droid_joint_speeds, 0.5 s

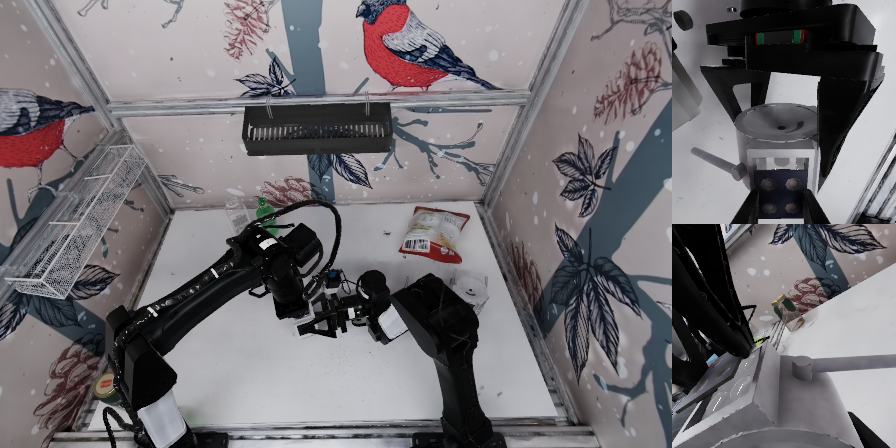R joints 31 121 45 74 -74 33, 257 34 125, -26 97 0, 78 20 -59, 78. L joints -43 105 101 -80 5 30, 255 48 187, 3 -13 -99, -96 -29 1, 28. Camera -97 -62 895, 65 2 -76, 0 -100 -3

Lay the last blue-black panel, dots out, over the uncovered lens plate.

[0.00, 0.00, 0.00, 0.00, 0.00, 0.00, 0.31, 0.00, 0.00, 0.00, 0.00, 0.00, 0.00, 0.76]
